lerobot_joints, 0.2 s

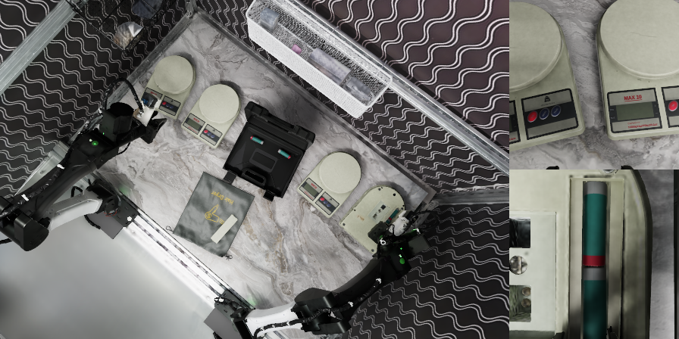R joints -22 139 122 -51 -8 -18, 534 -486 51, 40 -1 -92, -3 -100 -1, 23. L joints 4 67 45 -23 3 3, 336 321 152, 70 1 -71, 1 -100 0, 35. Camera 309 -103 1096, 10 8 -99, 64 -77 0
{"right_j1.pos": -21.6, "right_j2.pos": 138.8, "right_j3.pos": 122.2, "right_j4.pos": -50.7, "right_j5.pos": -8.1, "right_j6.pos": -17.7, "right_grip.pos": 24, "left_j1.pos": 3.8, "left_j2.pos": 67.3, "left_j3.pos": 44.6, "left_j4.pos": -22.6, "left_j5.pos": 3.3, "left_j6.pos": 2.7, "left_grip.pos": 37}

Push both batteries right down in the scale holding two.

{"right_j1.pos": -21.7, "right_j2.pos": 137.4, "right_j3.pos": 121.8, "right_j4.pos": -49.6, "right_j5.pos": -8.6, "right_j6.pos": -17.7, "right_grip.pos": 23, "left_j1.pos": 3.8, "left_j2.pos": 67.3, "left_j3.pos": 44.6, "left_j4.pos": -22.6, "left_j5.pos": 3.3, "left_j6.pos": 2.7, "left_grip.pos": 38}
